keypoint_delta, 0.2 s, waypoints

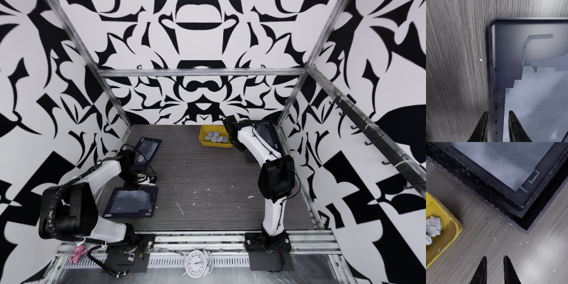R 169 649 487, 36 87 34, 63 4 -78, 20. L -395 762 296, -1 100 -2, 2 -2 -100, 25. Camera 801, 0 78 62, 100 -1 0

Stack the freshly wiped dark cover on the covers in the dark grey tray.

R500500500497499504503500497 L499516505500500504500500495
